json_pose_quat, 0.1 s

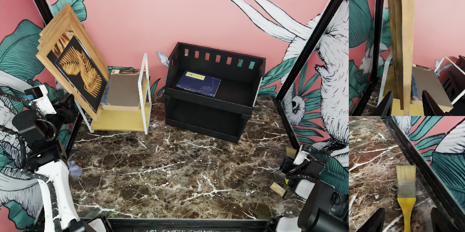R 297 -478 51, 72 -35 -60, -44 -90 0, 62. L 356 424 383, 100 -1 -2, -1 -96 27, 41. Camera -120 52 880, 63 0 -77, 1 -100 0
{"right": {"position": [0.297, -0.478, 0.051], "rotation": [0.101, 0.871, -0.202, 0.436], "gripper": 0.062}, "left": {"position": [0.356, 0.424, 0.383], "rotation": [0.099, 0.708, 0.092, 0.693], "gripper": 0.041}}

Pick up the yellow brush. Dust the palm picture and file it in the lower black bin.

{"right": {"position": [0.303, -0.480, 0.062], "rotation": [0.100, 0.866, -0.197, 0.449], "gripper": 0.063}, "left": {"position": [0.355, 0.425, 0.392], "rotation": [0.099, 0.702, 0.084, 0.700]}}
